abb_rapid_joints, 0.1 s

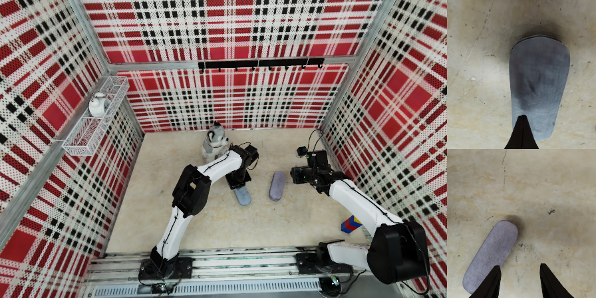R joints 8 71 46 -25 0 0, 336 -261 143, 63 8 -77, 13 -99 0, 40. L joints -43 129 108 -70 1 -62, 317 5 62, -1 0 -100, 32 -95 -1, 0. Camera -135 68 881, 65 0 -76, -3 -100 -2
T_ROB_R: MoveAbsJ [7.8,70.6,45.9,-25.2,0.3,-0.4], vmax, fine, tool0;
T_ROB_R: g_MoveTo 40.2;
T_ROB_L: MoveAbsJ [-43.2,128.7,108.5,-70.1,0.5,-62.1], vmax, fine, tool0;
T_ROB_L: g_MoveTo 0.0;

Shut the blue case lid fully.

T_ROB_R: MoveAbsJ [7.9,70.8,46.1,-25.4,0.1,-0.5], vmax, fine, tool0;
T_ROB_R: g_MoveTo 39.5;
T_ROB_L: MoveAbsJ [-43.8,130.5,112.7,-71.9,0.5,-62.7], vmax, fine, tool0;
